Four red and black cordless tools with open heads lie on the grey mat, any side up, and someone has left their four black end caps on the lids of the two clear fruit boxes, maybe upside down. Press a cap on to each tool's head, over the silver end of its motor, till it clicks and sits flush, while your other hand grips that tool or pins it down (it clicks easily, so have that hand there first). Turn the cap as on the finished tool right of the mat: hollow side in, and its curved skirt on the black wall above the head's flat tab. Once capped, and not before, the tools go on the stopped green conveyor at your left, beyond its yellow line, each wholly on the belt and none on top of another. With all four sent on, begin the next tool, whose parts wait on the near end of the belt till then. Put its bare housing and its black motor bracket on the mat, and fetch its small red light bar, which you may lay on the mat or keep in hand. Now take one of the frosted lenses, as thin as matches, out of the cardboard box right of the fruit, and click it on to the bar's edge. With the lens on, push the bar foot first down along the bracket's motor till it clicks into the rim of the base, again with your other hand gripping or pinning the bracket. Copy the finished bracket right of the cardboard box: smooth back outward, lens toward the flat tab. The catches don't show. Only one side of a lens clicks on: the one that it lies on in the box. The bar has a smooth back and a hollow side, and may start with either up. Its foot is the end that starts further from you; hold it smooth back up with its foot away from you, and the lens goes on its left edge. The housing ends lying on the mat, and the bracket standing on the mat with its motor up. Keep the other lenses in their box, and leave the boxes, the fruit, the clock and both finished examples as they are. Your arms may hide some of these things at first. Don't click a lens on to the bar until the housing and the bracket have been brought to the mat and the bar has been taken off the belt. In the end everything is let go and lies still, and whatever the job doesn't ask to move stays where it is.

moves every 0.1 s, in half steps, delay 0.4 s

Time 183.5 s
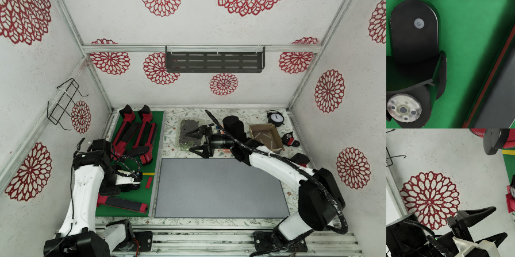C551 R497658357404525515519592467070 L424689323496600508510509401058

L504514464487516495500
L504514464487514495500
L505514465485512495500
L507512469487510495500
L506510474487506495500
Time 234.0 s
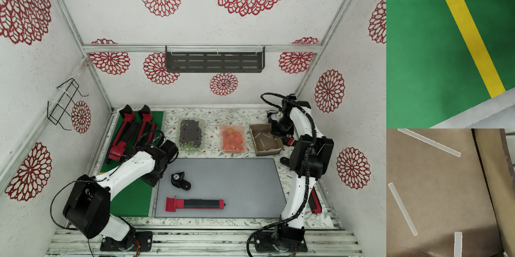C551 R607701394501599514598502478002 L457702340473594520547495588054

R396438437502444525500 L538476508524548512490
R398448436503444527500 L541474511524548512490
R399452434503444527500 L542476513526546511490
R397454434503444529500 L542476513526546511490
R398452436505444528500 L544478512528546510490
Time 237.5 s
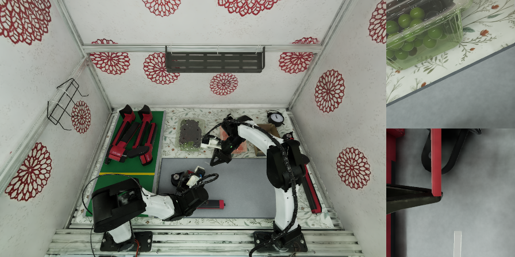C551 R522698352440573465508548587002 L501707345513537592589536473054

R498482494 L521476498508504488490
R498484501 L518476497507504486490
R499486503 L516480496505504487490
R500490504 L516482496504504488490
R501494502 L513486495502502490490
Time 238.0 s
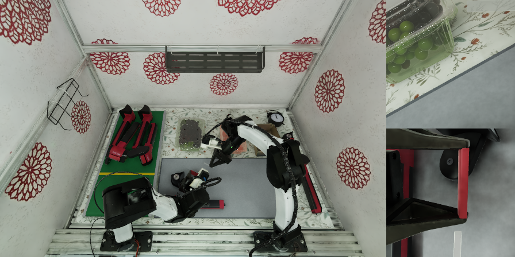C551 R521696350438569462505552585002 L504708346515532594586542472054

L509490496501502493490
L506492498
L503492501
L500496500
hold
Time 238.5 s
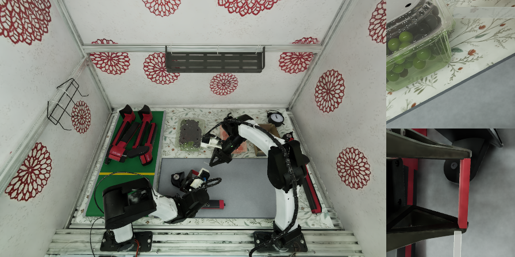C551 R521694350438569463505551586002 L506706345517529594587539472054

hold
hold
hold
hold
hold
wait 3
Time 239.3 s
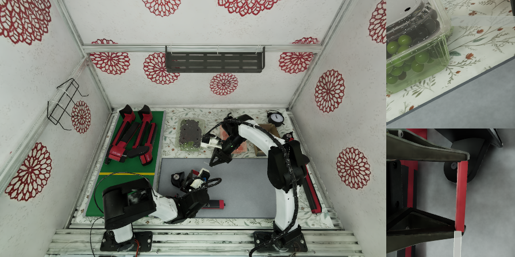C551 R521694350438569463505551586002 L506705345518529594588538471054

hold
R480510500498502496500
R467516499498502494500
R458520498497502493500
R459524500494502492500
R468524507494504492500
R477530507494506492500
R484536504492506492500
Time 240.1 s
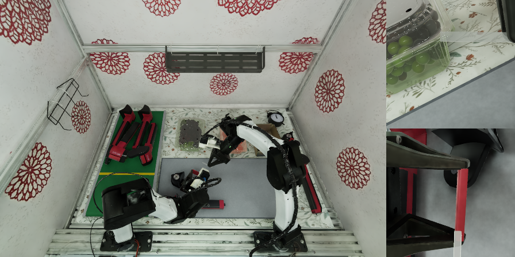C551 R518694349438569463504550586002 L506705345518528594588537472054

R487538501493504494500
R488540498493504494500
R491544495491504493500
R492546492491504493500
R496540495491502493500
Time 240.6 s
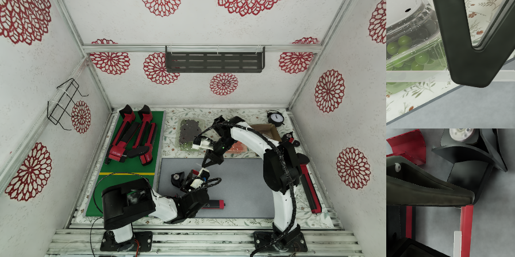C551 R512694349440571464505549587002 L506705345519529594588537471054

R498536496491502495500
R500532500491502495500
R502530499491502495500
R501532497491502495500
R501530497491502495500
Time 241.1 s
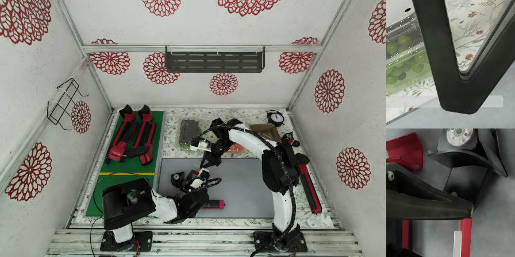C551 R510696348440571464506549587002 L506705345519529594588537471054

R501528497491502495500
R501518497494502496500
R501508497
hold
hold
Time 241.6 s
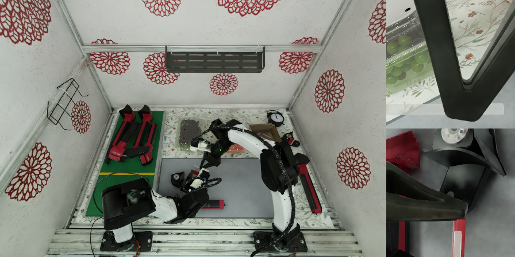C551 R510699348440571463507551586002 L506705345518529594588537471054

hold
hold
hold
hold
hold
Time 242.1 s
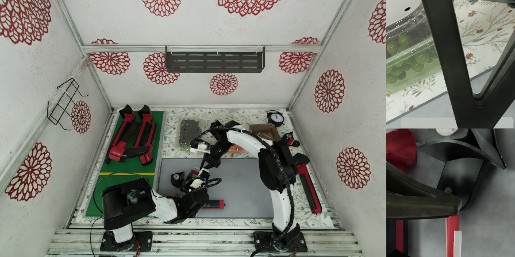C551 R510701348441571462509553584002 L506706345518529594588538471054

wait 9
R497502499
R496506495
R493510494
R491510495 L503496501
R492510497 L503496501
R492510497 L503494503
R491514493498500501500 L503492503
R492516492 L503492503
R494510496 L503494501
R496510495 L503494501
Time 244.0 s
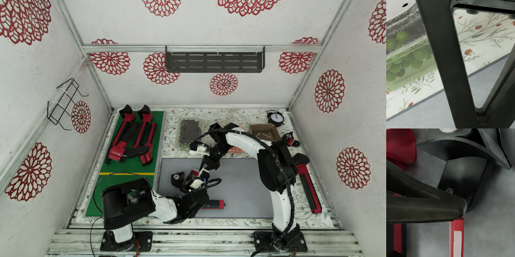C551 R509703346441571461508552585001 L506706345518530594587539470054

R497508497 L503494503
R497508497 L503494503
R497506497 L503492503
R497506497 L503492503
R498506496 L503494503
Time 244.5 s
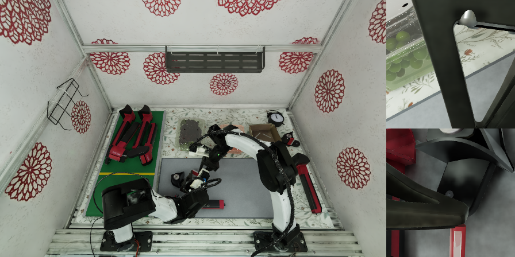C551 R509704345441571461507552585001 L506706345518530594588538471054

R498506496 L505494502
R498506496 L505494502
R499504498 L503498501502500499514
R501502502500500500500 L500500500500500500514
L500500500500500500513
L495514498497500508500
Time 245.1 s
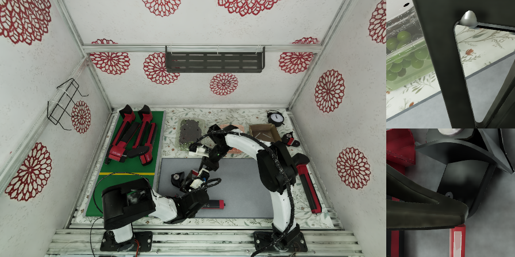C551 R509704346440571462507552585001 L506706345518530594588538471054

R503500503500500500500 L484516472492500512500
R503502501497500499500 L479512448491500515500
R503502501 L463496433484500513500
L444486432477498512500
L433496448474494515500
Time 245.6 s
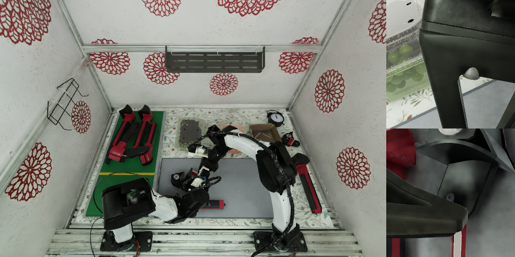C551 R508705345441571461508553585002 L507703346519526595590534473066

R503500503501500502500 L423498467466492516500
R504498505 L416504481456492520500
R504496505 L425516486460494523500
R500490511518500506500 L421512492454494519500
R496484517532502510500 L421516492447494518500
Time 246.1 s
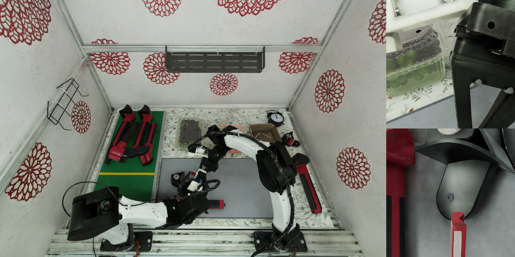C551 R508705345441571461508553585002 L505691336523529593592523470066

R498482516531502511500 L431528490454496519500
R492460527541504515500 L434516486453496511500
R484450535552506520500 L433520485447496509500
R486450534557508522500 L433508489442494502500
R482448536559508523500 L437494485442492496500
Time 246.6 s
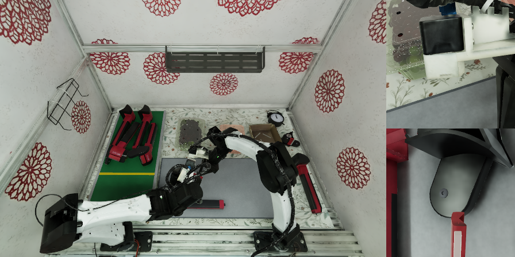C551 R509707344441572464509550586002 L496680337521543588595512472066

R478446546563510526500 L453500474442496491500
R477446549563512528500 L458510467440496490500
R479444548562514529500 L469516461439494489500
R478438550562514530500 L477514460437494485500
R477432553564514534500 L489516457438492482500
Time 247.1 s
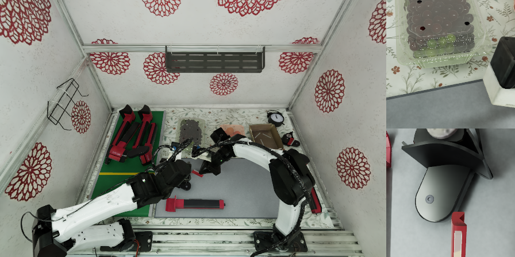C551 R509704346435574483508529595002 L488669341522557579597495477066

R476428551563516537500 L495522457437490483500
R476424551564516539500 L503524451437490483500
R475418549563516541500 L508520451436488481500
R476412551563516543500 L513518449438486480500
R478408550564518545500 L517518447436484481500
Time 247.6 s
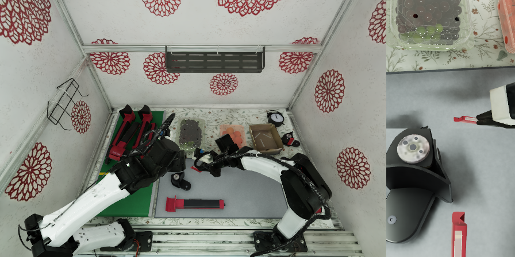C551 R508702349427568508513502599002 L487659341531567567595471486066

R479402548563518547500 L525520444436484481500
R480398545564518549500 L528520443434482482500
R483398542562518550500 L531522444433482485500
R486406540558518552500 L533520445432480487500
R489412537556518552500 L532524448430480488500
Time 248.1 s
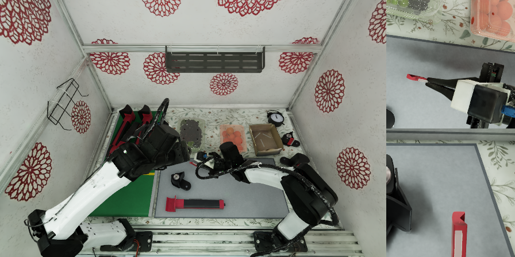C551 R506700354419551530523479595002 L493651339542574553587450501066

R492408534555516553500 L530526447429482490500
R495408524546512544500 L521534452428480493500
R500410515536510535500 L518534460428480493500
R503418507529506527500 L508544473427480496500
R504436505521506519500 L498550486427480496500
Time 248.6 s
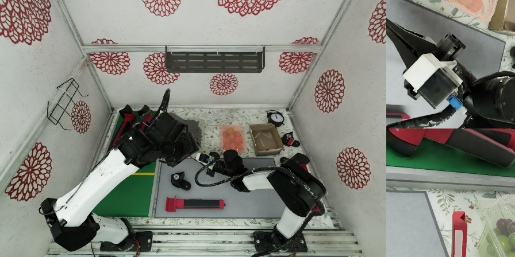C551 R504695359415524547536462585002 L502644336551576539574437524066

R505452502515504515500 L478566505430482499500
R505462502512504512500 L466578516434486497500
R505468502509504511500 L464576513444490500500
R503474501508502508500 L463580511450494499500
R503482501504502505500 L464586513455498497500
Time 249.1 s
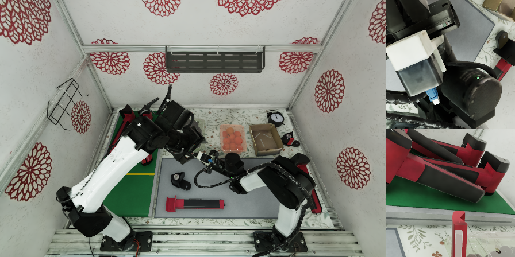C551 R503689361414506551544456578002 L508643338558578524562439550066

R500490500 L462588518459500495500
R500494500 L472576510464502497500
L481568501468504496500
L485560495470506495500
L482560492470504495500
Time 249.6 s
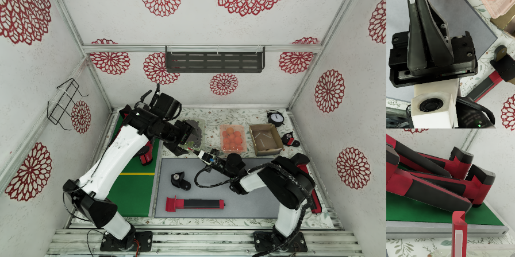C551 R503685362415500553547455576002 L501651349560578517552445566066

L480560493469502498500
L486560486469504498500
L490556482469504498500
L490556480469504498500
L489554479470502500500
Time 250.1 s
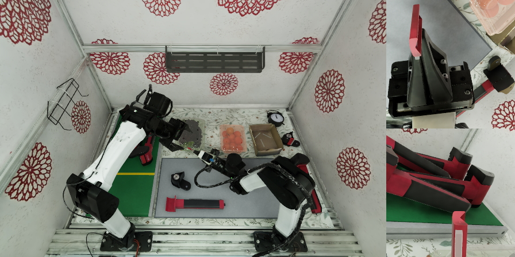C551 R503685362415500553547455576002 L496656357563576516548445568066

R500504500 L489554479468502500500
R500504500 L489554479468502500500
R500504500 L491552473468504500500
L493548468470504500500
L496544465470504500500
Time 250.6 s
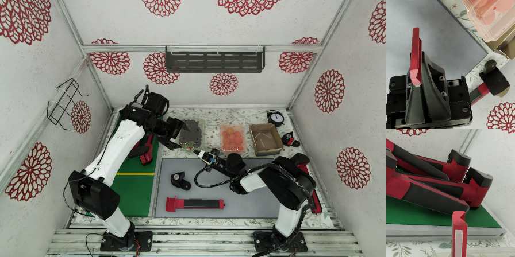C551 R503684362415499553548455575002 L494658361565574516546444569066

L495544463470504500500
L494542464470504501500
L494542464470502501500
L494538466471502503500
L494528470476502504500
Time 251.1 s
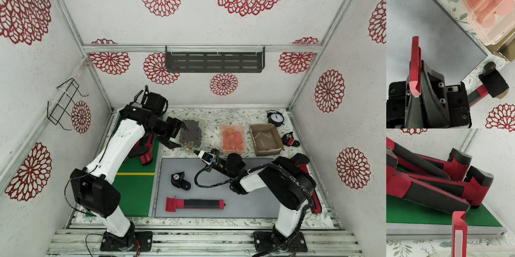C551 R503684362415500553547455576002 L494660362566574516546444569066

L495518478484500502500
L496508484490500502500
L496502491
L498496496
L500496500
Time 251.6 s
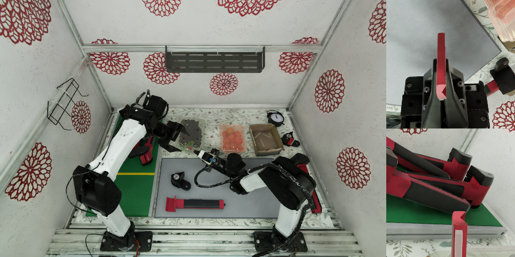C551 R503684362415500553547455576002 L493664359566575507547452574066

L499494503
L500494504
L502494504
L502494504
L502494504
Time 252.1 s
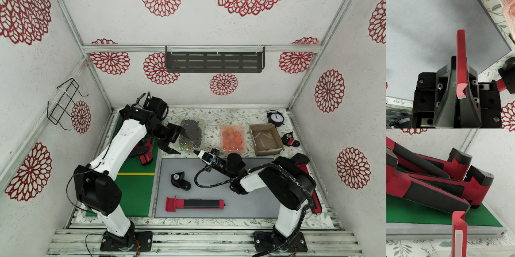C551 R503684362415500553547455576002 L493665357565576504547456576066

L502494504
L502494504
L502494504
L499496503
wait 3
L501502502507494512464
L502502504513488525464
L502504506520482533480
L505500502526480537500
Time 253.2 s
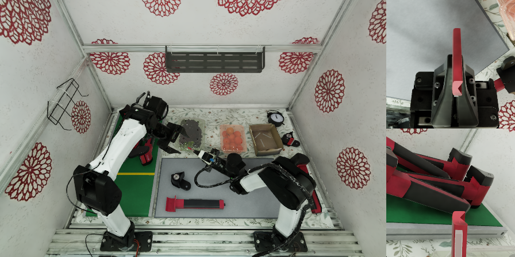C551 R503684362415500553547455576002 L493665357565576504547455576066

L505510511530474535500
L503524518533470534500
L504542524523476525500
L503548527515482515500
L503538529510486509500
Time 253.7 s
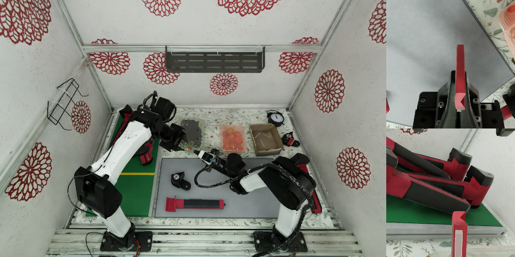C551 R503684362415500553547455576002 L495666357552584514550456575031

L505536524507492506500
L504530516504494505500
L506534510
L508538508
L509542507
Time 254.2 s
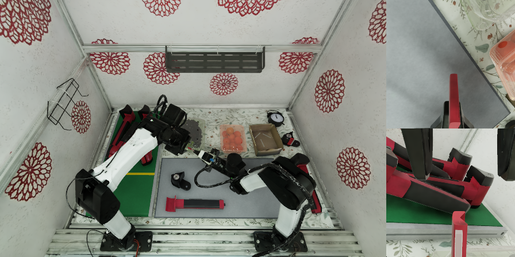C551 R503684362415500553547455576002 L497671360541587528547453575031

L510544504
L510542504
L507536501
L505530502
L504526498
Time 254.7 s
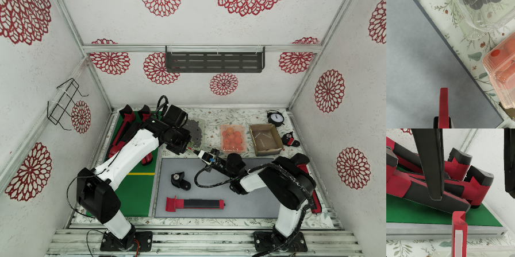C551 R503684362415500553547455576002 L497673362540586531545452575031

L502526499
L501526497
L501526497
L501524497
L502514499
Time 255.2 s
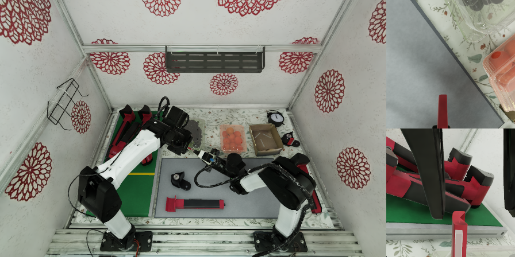C551 R503684362415500553547455576002 L498674363541586531545451575031

L500504500
hold
hold
L499500498500500500468
L499500498499500498468
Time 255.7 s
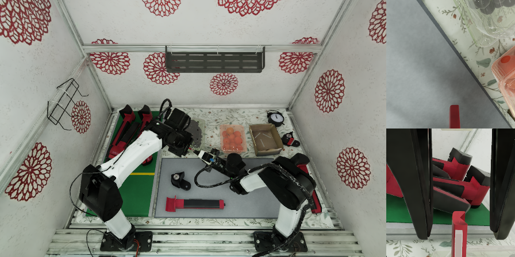C551 R503684362415500553547455576002 L499678362539587530547453575031

L499500498499500498487
hold
L502496499
L500496500
L500496500
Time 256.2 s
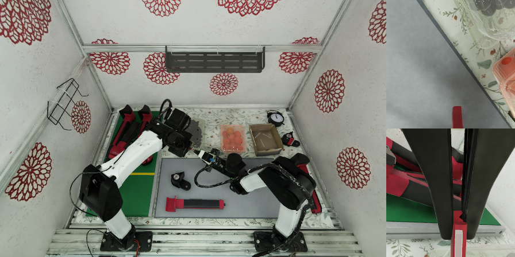C551 R503684362416500554548455575002 L498678362538587530547454575004

L500496500
L500496500
L500496500
L500496500
L500496500
L500496500
L500496500
L502496499
L503496501
L501496502
L501496502
L501496502
L503496501
L501496502
L501496502
L501496502
L503496501
L502496499
L503496501
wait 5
R496500502
R495502504
R495502504500500500514
R495502504500500500514
R495502504500500500511
R498504505 L497502499
R498506505 L494506496
R498506505 L494506496
R499506503 L496506495
R499506503 L498504494
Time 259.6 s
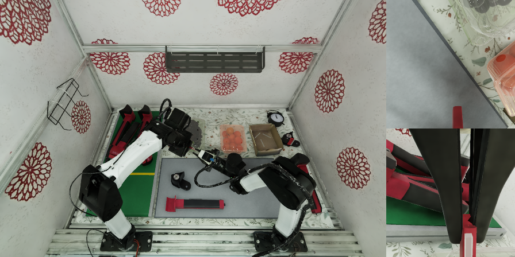C551 R503684362415499553548455575014 L499677363540586531546452575004

R522506486 L498504494
R545506473 L498504494
R564516452501500487500 L498504494
R571516436506496478500
R550514438513490469500
R529526445514486460500
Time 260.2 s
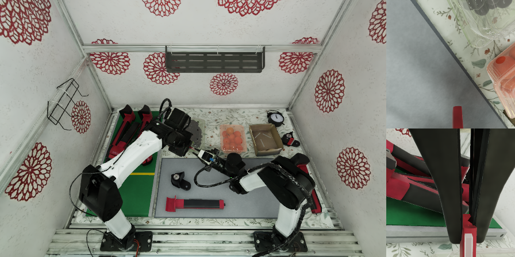C551 R503684361415499553548455576014 L499677363539587531546453575004

R512546452511484452500
R508564451506484446500
R505572450505482444500
R503574451505478444500
R500568452506476446500
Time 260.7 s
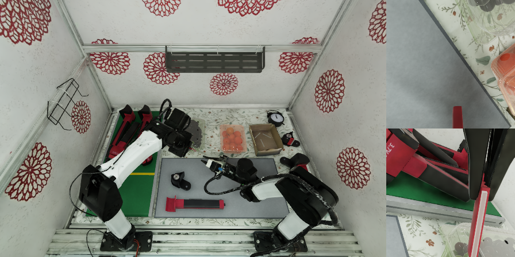C551 R512685352414507550539445574014 L499678362540587530546453576004

R499560455509474449500
R497550456511470452500
R499546455511468454500
R503534464508476466500
R503530464507476469500
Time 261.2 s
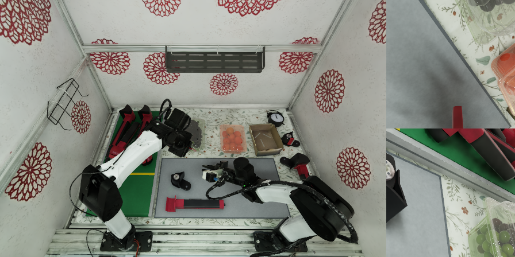C551 R512695346415531542512433574014 L499678362540587530546453576004

R503526464506476472500
R500522468505476474500
R502514473503480481500
R504516472502482484500
R504518472500482485500
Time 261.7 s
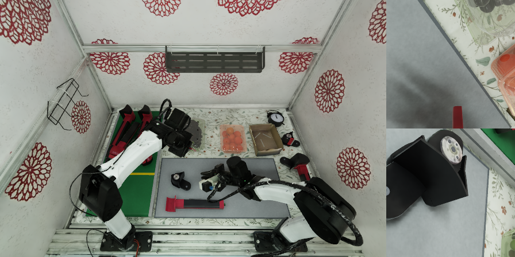C551 R511702340419549532485430570014 L499678362539587530546453575004

R501518471502482484500
R499518472502480484500
R500520474499480483500
R503518477498486486500
R505514481496490491500
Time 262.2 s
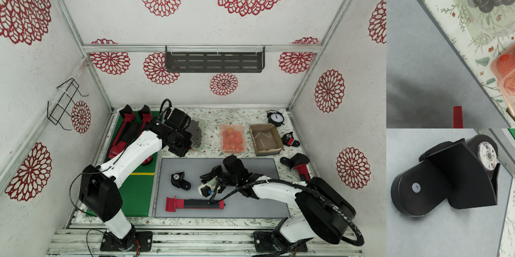C551 R511704338422556526471430565014 L499678362539587530546453575004

R507510480496492495500
R506508484496494495500
R505506485497496497500
R505506487495496498500
R504504488
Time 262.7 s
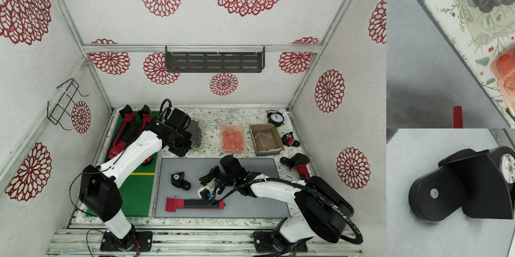C551 R510706336424561522462430561014 L499678362539587530546453575004

R502502490
R502500495
R503498497
hold
hold
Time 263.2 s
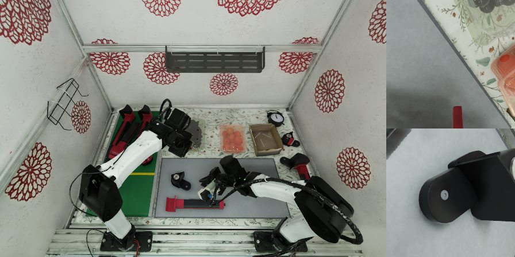C551 R510707335424562520460432561014 L499678362539587530546453575004

hold
hold
hold
hold
hold
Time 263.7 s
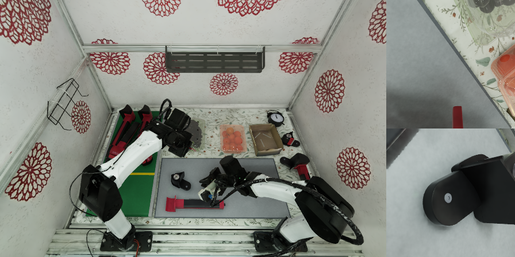C551 R510707334424562518459432561014 L499678362539587530546453575004

R472506505500500500492 L488512481492500508496
R442510511500500500492 L478522464486498514496
R415512520 L467530447481498521496
R426504526 L470526449484498518496
R436510533504508505500 L464530439479498522496
R442524533505510507500 L456536430476496525496
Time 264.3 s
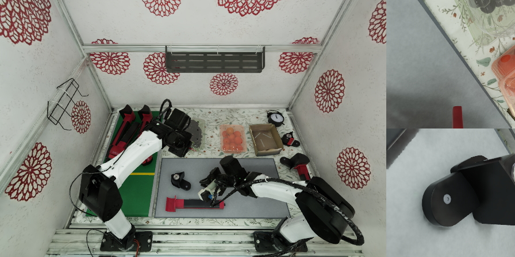C551 R509707333424563517459433561006 L498678362538588529546454576004

R446532531502508506500 L458534431477496527496
R461534525504508505500 L453538424474496530496
R473520524505508507500 L452536427475496530496
R479516524508506508500 L450536427475496530496
R486514519504506505500 L462524444481496523496
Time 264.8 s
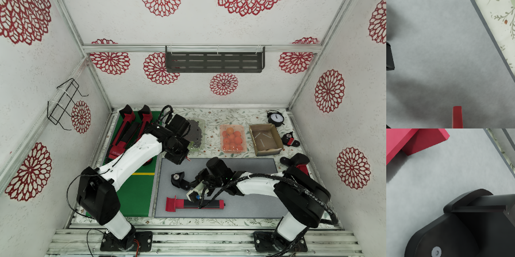C551 R498713334424564515457434562003 L493683353528594521551467579004

R490516513503504503500 L467518453483496522496
R496516510 L470516458486496519496
R499520507 L469518457486496519496
R502524506 L470516458486496519496
R502524506 L474512463488498518496
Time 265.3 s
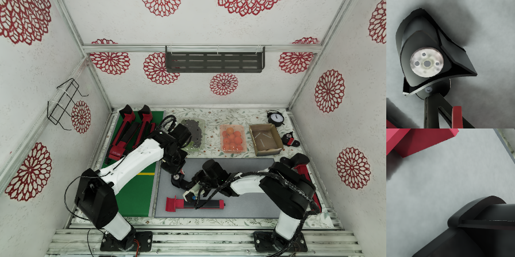C551 R494717336423562516459433562003 L487689342515598510555483582004

R500522506 L475510467489498515496
R500520506 L475510467489498515496
R502522506 L474510468489496515496
R502522506 L476508469489496515496
R502522506 L478506472490496513496
